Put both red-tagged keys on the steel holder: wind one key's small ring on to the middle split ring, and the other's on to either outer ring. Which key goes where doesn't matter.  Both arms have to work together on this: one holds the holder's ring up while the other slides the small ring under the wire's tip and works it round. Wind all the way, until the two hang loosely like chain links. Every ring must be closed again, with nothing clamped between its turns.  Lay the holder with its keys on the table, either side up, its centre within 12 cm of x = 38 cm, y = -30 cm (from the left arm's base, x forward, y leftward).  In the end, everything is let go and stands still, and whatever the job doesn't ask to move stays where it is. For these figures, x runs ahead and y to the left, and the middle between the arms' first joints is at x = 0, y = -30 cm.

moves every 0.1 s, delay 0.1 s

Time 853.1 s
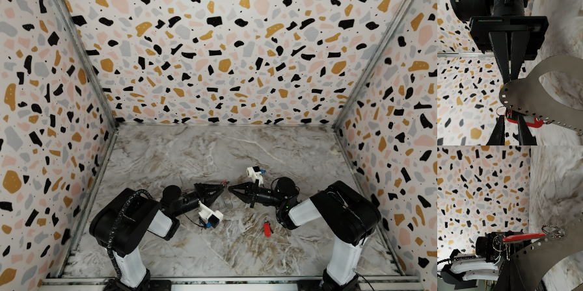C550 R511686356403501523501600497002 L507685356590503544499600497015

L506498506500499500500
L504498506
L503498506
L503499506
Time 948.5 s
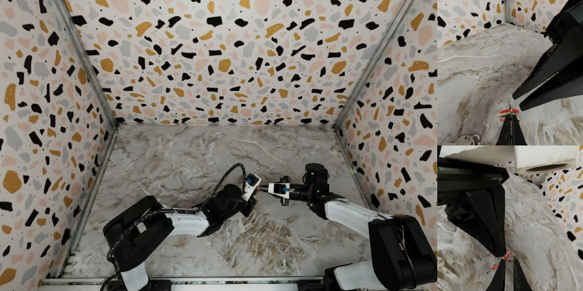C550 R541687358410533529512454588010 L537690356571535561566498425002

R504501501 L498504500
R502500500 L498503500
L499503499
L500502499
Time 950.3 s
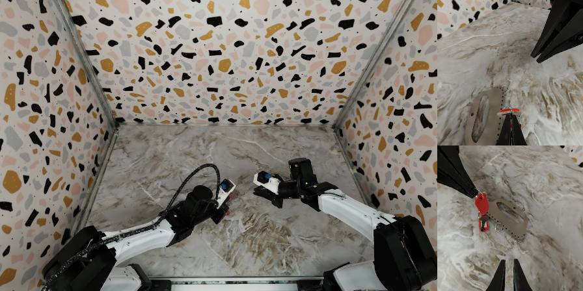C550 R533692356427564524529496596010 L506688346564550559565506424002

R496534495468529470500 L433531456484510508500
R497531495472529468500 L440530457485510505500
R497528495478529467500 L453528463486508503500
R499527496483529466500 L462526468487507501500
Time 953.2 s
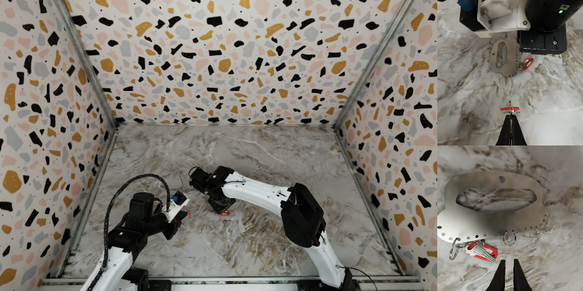C550 R512709354521594528575466557012 L475693334564558551564498423002

R493500506508489503500
R490497509511484506500
R489490510516479508500
R485479512521475511500
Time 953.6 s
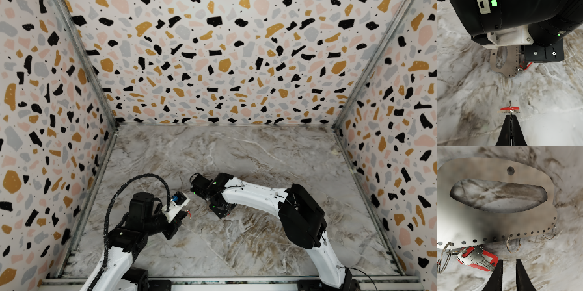C550 R514715352521592533567462564015 L475693334564558551564498423002

R484474512525472511500
R483475511528471510500
R486479510527474508500
R488481509526477507500
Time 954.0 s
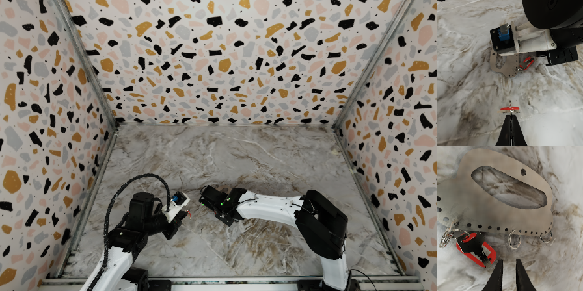C550 R516715351507585552549452572015 L475693334564558551564498423002

R488481509522482507500
R489480508519485507500
R488479509515489507500
R489480507511492507500
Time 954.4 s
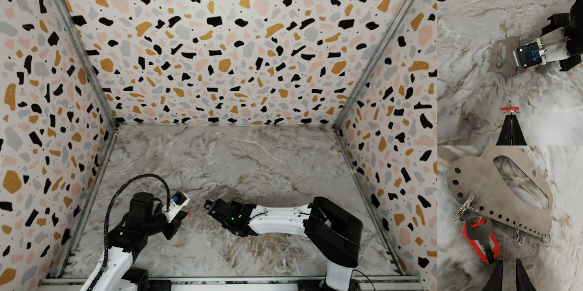C550 R518717350498577563537442572015 L475693334564558551564498423002

R488482510508495507500
R488486511506497507500
R490488511506498506500
R492490511505499506500
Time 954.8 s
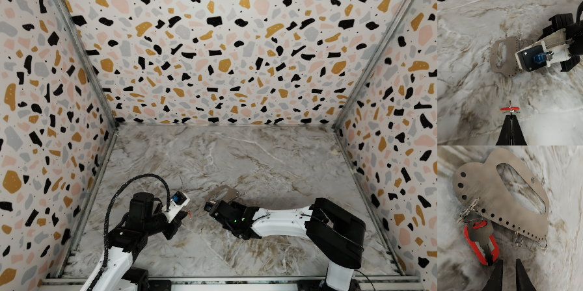C550 R516716351495575566535440572015 L475693334564558551564498423002

R494491509504500505500
R495492508503500504500
R496493507503500504500
R496493507503500504500
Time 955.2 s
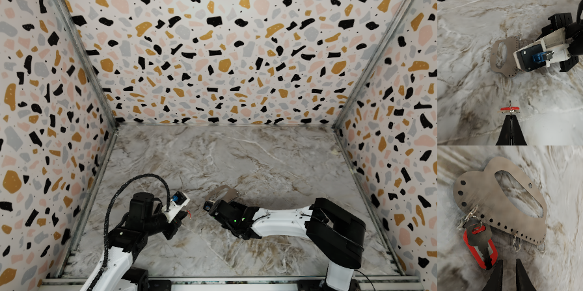C550 R516716351494575566535440571015 L475693334564558551564498423002

R496493507503500504500
R496494506503500503500
R497495504502500502500
R498496502
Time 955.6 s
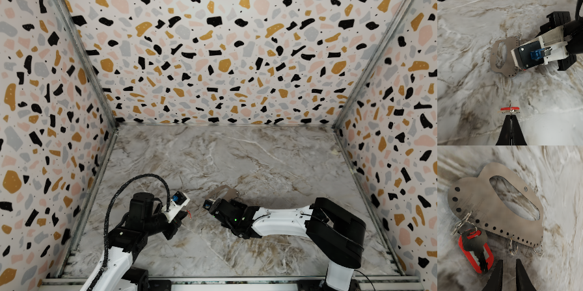C550 R515715353492573568537439570015 L475693334564558551564498423002

R499497501
R500497501
R500498500
R500498500
R500498500
R500498500
hold
R500498500
hold
hold
R500498500
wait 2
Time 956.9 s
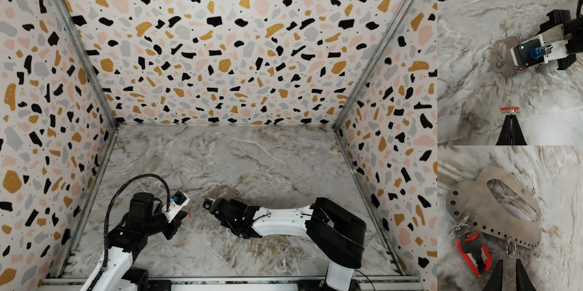C550 R515714353492573568537439570015 L475693334563558551564498423002

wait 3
R499502501
R499503504500499501500
R498504505
R497505505
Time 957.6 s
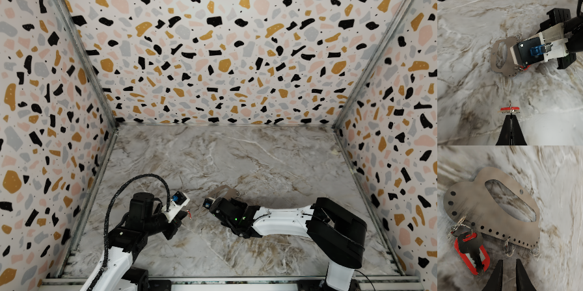C550 R515714354492572569538439569015 L475693334563558551564498423002

R496507503
R496508502
R497510502
R497511501
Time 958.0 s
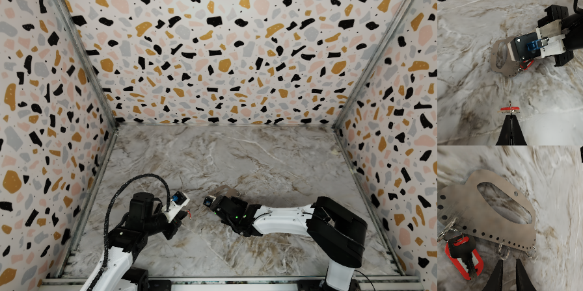C550 R515713355491571569538438568015 L475693334563558551564498423002

R497512500
R497513499
R497513498498499498500
R498513498497499498500
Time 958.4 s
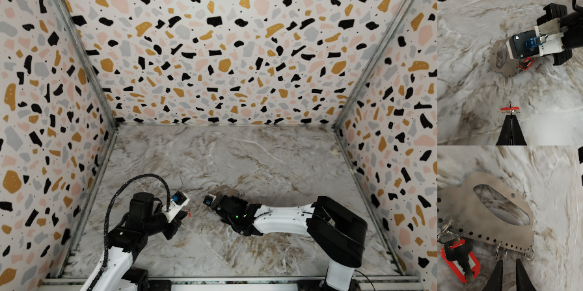C550 R515713356491571570539438568015 L475693334563558551564498423002

R498513498497499498500
R498511498
R497507499
R496502500
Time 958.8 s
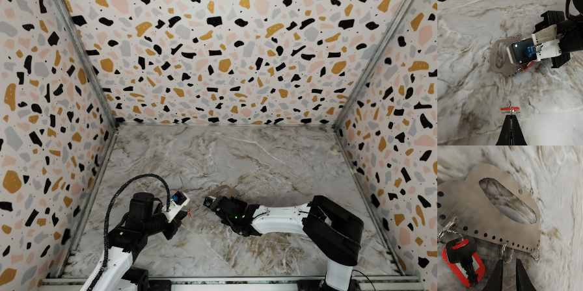C550 R515716355492573568537439570015 L475693334563558551564498423002

R497499501
R497498501
R498498501
R498498501
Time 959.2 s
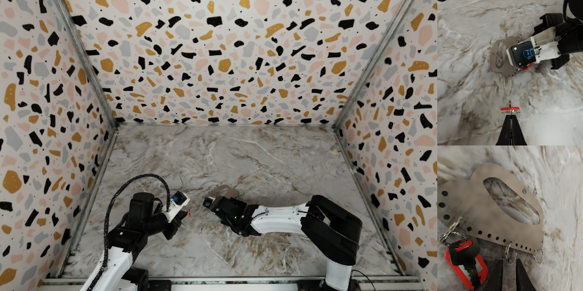C550 R515716355492573568537439570015 L475693334563558551564498423002

hold
hold
hold
R502501499
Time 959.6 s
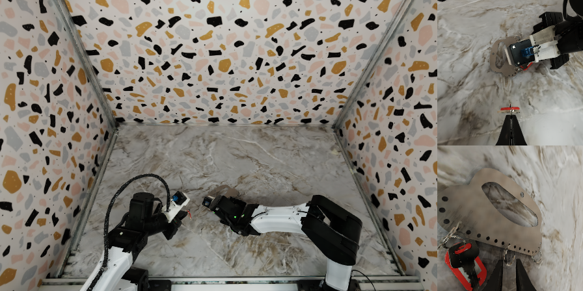C550 R514716356491573568537439570015 L475693334563558551564498423002

R501501499
hold
hold
hold
R502501500
R502501500
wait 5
R501502499
R501502499
R502502499500500500495
R502502499500500500495
R502502499
hold
hold
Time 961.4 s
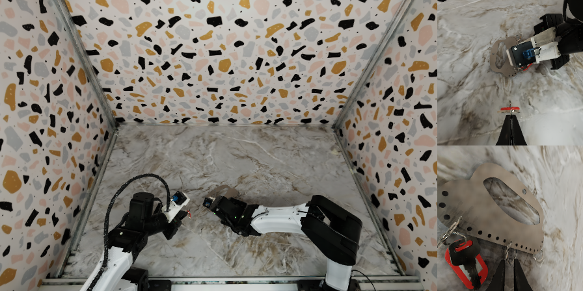C550 R515717355492573568537439570011 L475693334563558551564498423002

R499499501
R498499501501500501495
R499499501501500501495
R499499501500500500495
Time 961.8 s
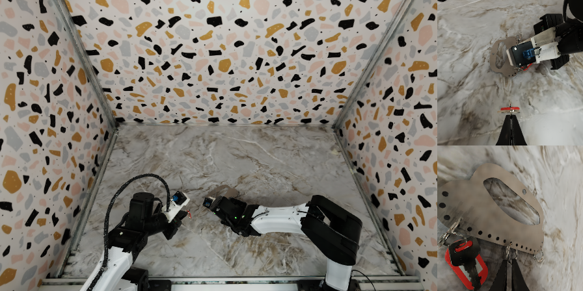C550 R514717355492573568537439570003 L475693334563558551564498423002

hold
hold
hold
hold
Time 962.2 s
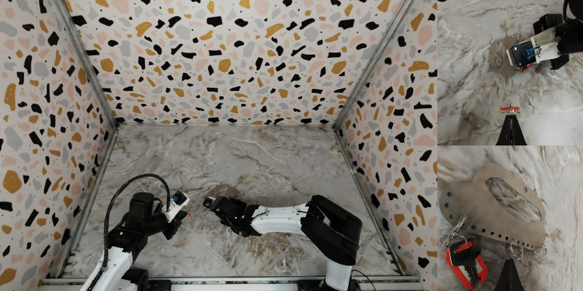C550 R514717355491573568537439570000 L475693334563558551564498423002

R499499500500500500507
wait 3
R501496498500500499514
R502492495499500499511
R503493494497501500507
R503494495496503501500
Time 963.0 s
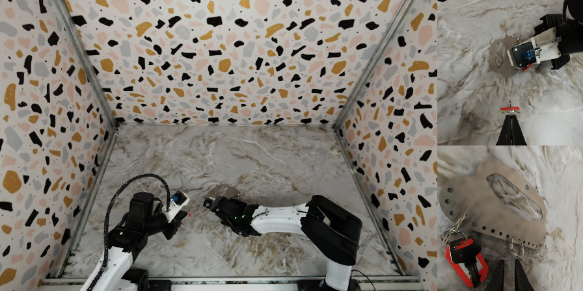C550 R516717355494574567536439571013 L475693334563558551564498423002

R502494495492506503500
R503494495488509504500
R504495494482514505500
R508498492477518504500
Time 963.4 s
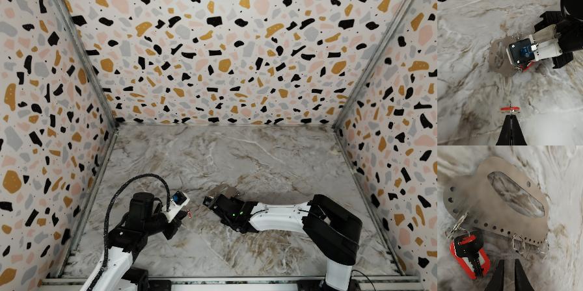C550 R515715354495579561541446573013 L475693334563558551564498423002

R510501491474522503500
R512505489471525501500
R512506489472525500500
R510504490473525499500
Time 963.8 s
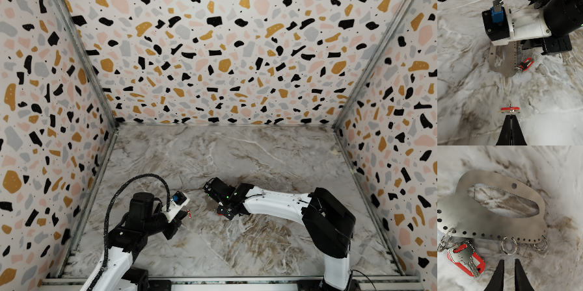C550 R514712357501590543560465572013 L475693334563558551564498423002

R509503490478522499500
R507503491481519499500
R507504491486513499500
R505504494490509499500
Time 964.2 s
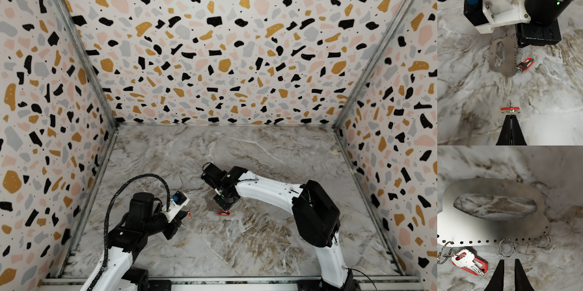C550 R514711359506596527573477564013 L475693334563558551564498423002

R505504493493505499500
R504503493495503499500
R504503493496502499500
R503503494497502499500
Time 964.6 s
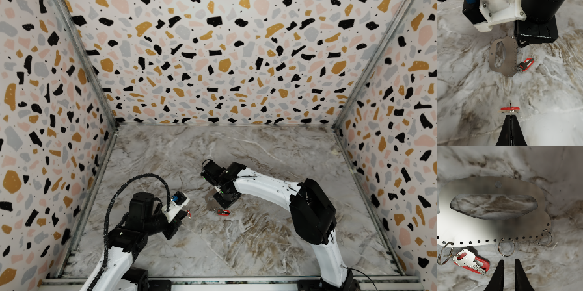C550 R514711358507597525575478563013 L475693334563558551564498423002

R503503495497502499500
R503503495497502499500
R502502496
R502502497
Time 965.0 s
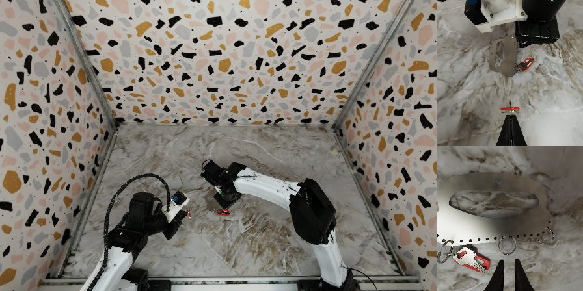C550 R514712357508597523575479562013 L475693334563558551564498423002

R501501498
hold
hold
hold
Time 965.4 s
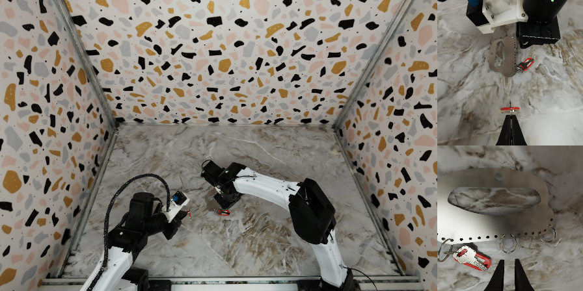C550 R515712357508597522576480562013 L475693334563558551564498423002

hold
R497500503503495501500
R495499505505491501500
R493498507509481502500
R493496509513474502500
R493489510519464501500
R488477513525457503500
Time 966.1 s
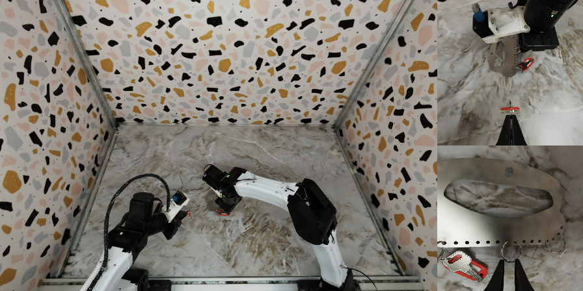C550 R516717357506596526563476574013 L475693334563558551564498423002

R485472513531452501500
R483471512535449499500
R485473511537450496500
R486474511538452494500
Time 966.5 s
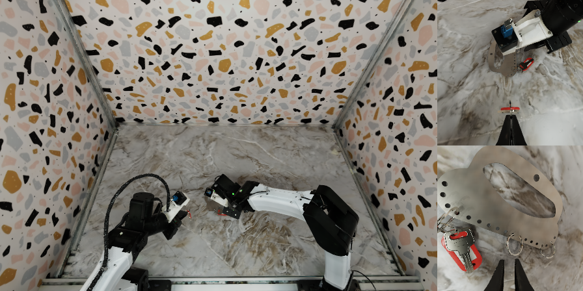C550 R517716356491589545523458588013 L475693334563558551564498423002

R488473511537458493500
R488473509536462493500
R489474508532470495500
R491476506527476496500
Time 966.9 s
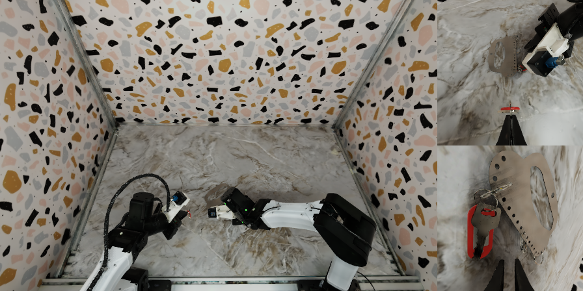C550 R518717354479578559484438577013 L475693334563558551564498423002

R491477506521484499500
R491477505517489501500
R490480508513494503500
R490483510510497504500
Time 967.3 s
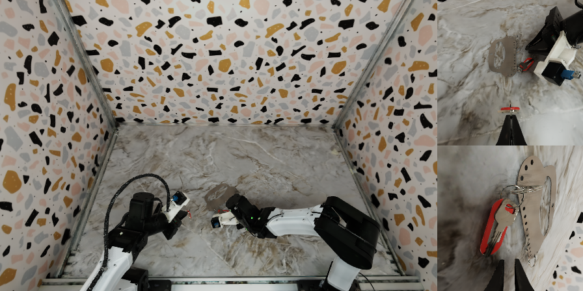C550 R517717355474572564471431566013 L475693334563558551564498423002

R492486510508498504500
R494490510506499504500
R495491509506500503500
R495492507505500503500
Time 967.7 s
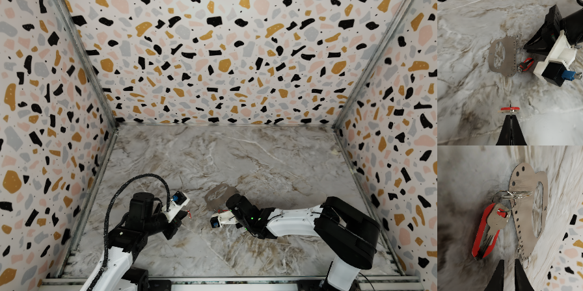C550 R516716355473571565471429565013 L475693334563558551564498423002

R495492506505499503500
R495491506505499503500
R495491506505500503500
R495491506505500503500
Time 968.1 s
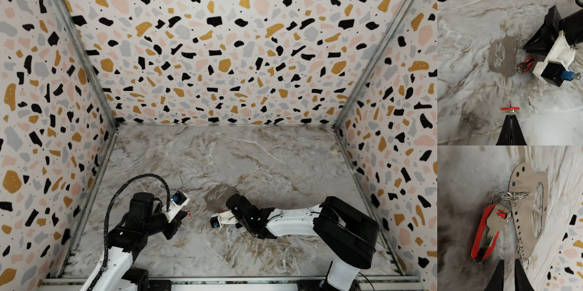C550 R516716356472570566471429564013 L475693334563558551564498423002

R496492505504500502500
R498494504503500501500
R499497502
R500498501
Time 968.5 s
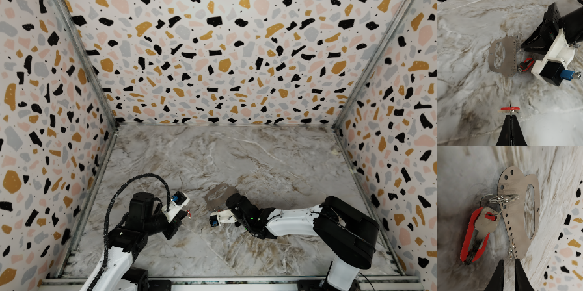C550 R515714357471568568472426562013 L475693334563558551564498423002

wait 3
R499501501
R498502503500500501500
R498504504
R497505504
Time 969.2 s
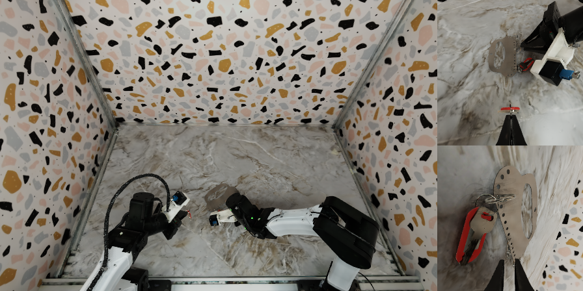C550 R515714357471567569473426561013 L475693334563558551564498423002

R497505504
R497504503
R497503503
R496502503
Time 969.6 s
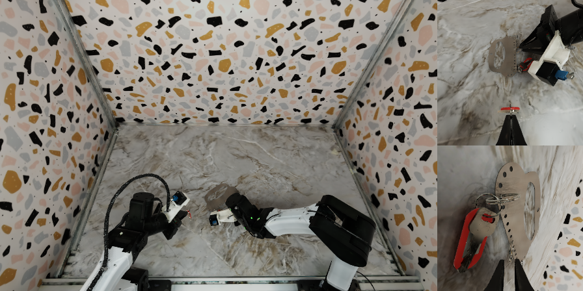C550 R515716358472567569473426561013 L475693334563558551564498423002

R496502503
R496502502
R496501502
R496500502
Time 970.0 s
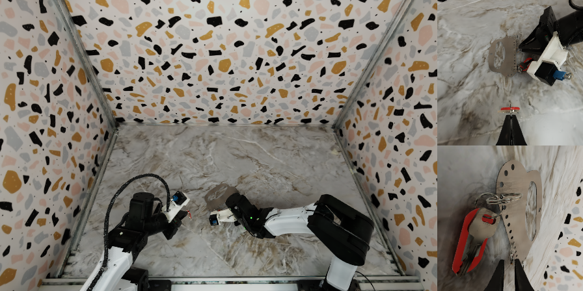C550 R515716358472567569473426561013 L475693334563558551564498423002

R496500502
R496500502
R496500501
R496499501
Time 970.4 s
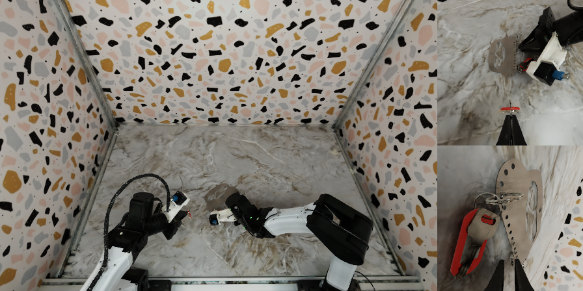C550 R515717359472567569473426561013 L475693334563558551564498423002

R497499500
hold
hold
hold
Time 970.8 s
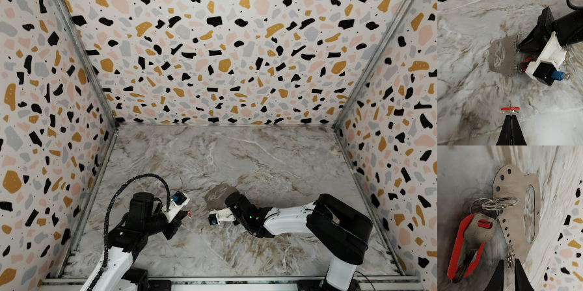C550 R514717359471567568473426561013 L475693334563558551564498423002

hold
R500500500500500499495
R500500500500500499495
R500500500500500499495
hold
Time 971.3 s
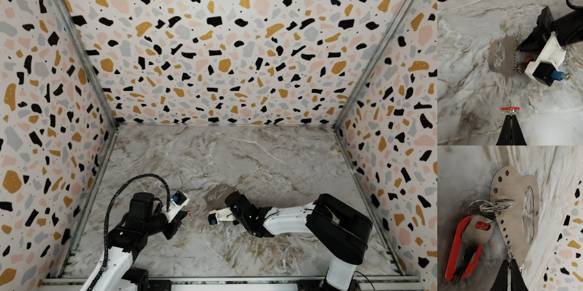C550 R514716359470567568473425561003 L475693334563558551564498423002

R502501499
R502501499
R502501499
R502501499
R502501499
R502501500
R502501500
R502501500
R502501499
R502501499
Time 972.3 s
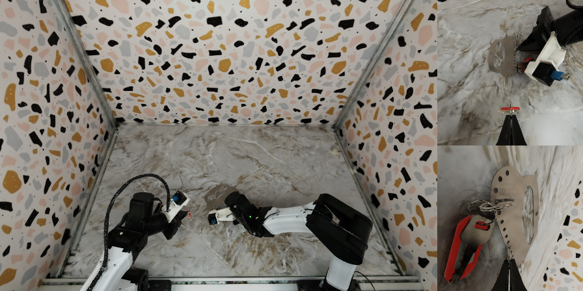C550 R514716359471567569473425561003 L475693334563558551564498423002

R502501499
R502501499
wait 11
R501501498494507508500
R500501496488514517500
R500500496485518522500
R499499496484519525500
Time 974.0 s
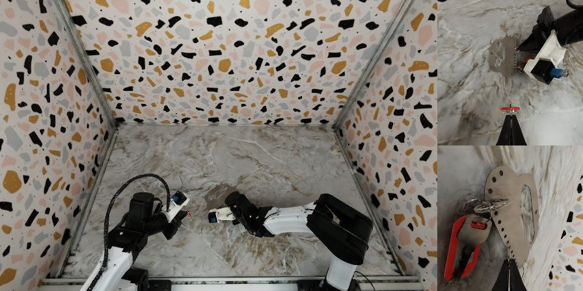C550 R515716359471568567485427567003 L475693334563558551564498423002

R497498497484519525500
R496497497484519526500
R495496497484519526500
R495495498484519526500
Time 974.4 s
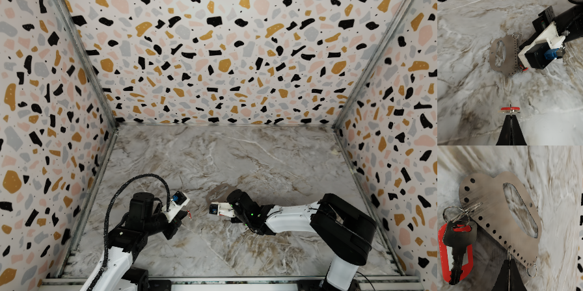C550 R515716359469570564513436576003 L475693334563558551564498423002

R494495498484519527500
R493494498484519527500
R493494498485519527500
R493494498485519527500
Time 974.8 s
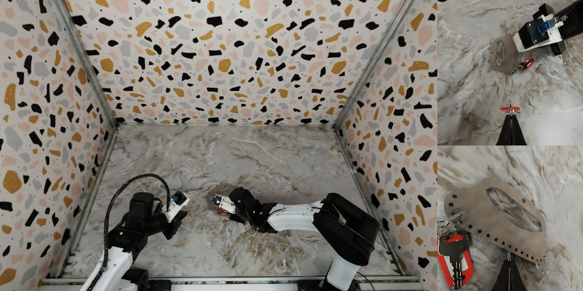C550 R515716358466572561539452579003 L475693334563558551564498423002

R493494498485519528500
R493493499485519528500
R492493499486519528500
R492494499486519528500
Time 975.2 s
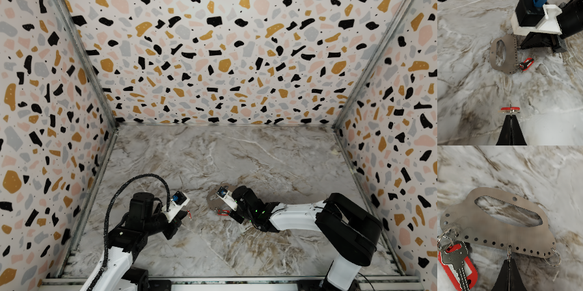C550 R516716358462572558562473574003 L475693334563558551564498423002

R489489502489517529500
R488485505491516530500
R487480507502510529500
R486475509513505528500
